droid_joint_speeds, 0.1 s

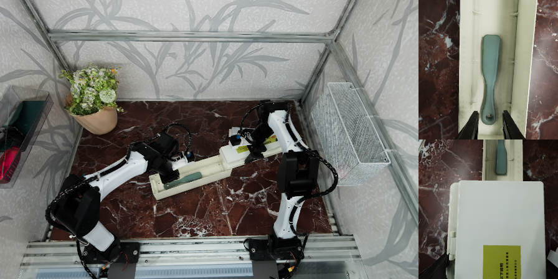R joints 4 114 103 -87 -31 -107, 341 -190 154, -17 49 -85, 95 32 0, 85. L joints -34 94 66 -44 11 33, 274 78 95, 13 -32 -94, -93 -37 -1, 26. Camera -136 -26 991, 54 -3 -84, -2 -100 3

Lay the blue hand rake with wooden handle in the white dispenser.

[0.00, 0.00, 0.00, 0.00, 0.00, 0.00, 0.53, 0.20, -0.28, -0.26, -0.03, -0.06, -0.13, 0.73]
